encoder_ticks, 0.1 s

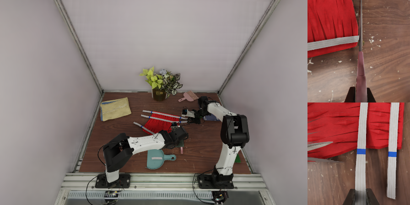R joints 3 116 84 -53 -28 -76, 391 -203 61, 5 47 -88, 99 -16 -3, 12. L joints -65 106 74 -27 -6 -59, 217 -100 95, 32 -42 -85, -12 -91 40, 9. Camera -98 64 895, 63 0 -78, 0 -100 0
2081,3372,3007,1444,1735,1185,12,1310,3250,2887,1746,1977,1373,9

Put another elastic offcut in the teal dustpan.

2083,3354,3006,1425,1750,1191,7,1340,3287,2935,1756,1980,1398,0
